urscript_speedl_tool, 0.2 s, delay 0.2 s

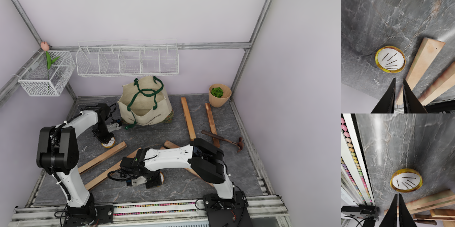R -58 797 242, 16 99 5, -23 -1 97, 5. L -346 790 446, -9 100 0, 76 7 -64, 12. Camera 855, 1 77 64, 100 -2 0

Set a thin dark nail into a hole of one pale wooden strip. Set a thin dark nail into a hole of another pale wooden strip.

speedl(in_tool([0.013, -0.007, 0.032, -0.02, -0.07, -0.20]), a=5) # right
rq_move(241) # right
speedl(in_tool([0.010, -0.009, 0.007, 0.07, -0.10, 0.71]), a=5) # left
rq_move(221) # left
